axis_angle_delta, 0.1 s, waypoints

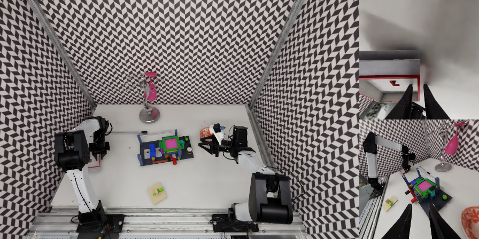R 317 -166 180, 31 93 -21, 89 -36 -28, 33. L 316 404 20, -36 25 -90, 32 -87 -37, 21. Camera -107 -60 880, 63 0 -77, 0 -100 -1

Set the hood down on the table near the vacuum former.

right position: 0.0 0.0 -0.1; rotation: 0.73 0.65 -0.20 0.1; gripper: 3.2
left position: -0.1 -0.1 0.0; rotation: -0.10 0.92 0.37 0.6; gripper: 1.2
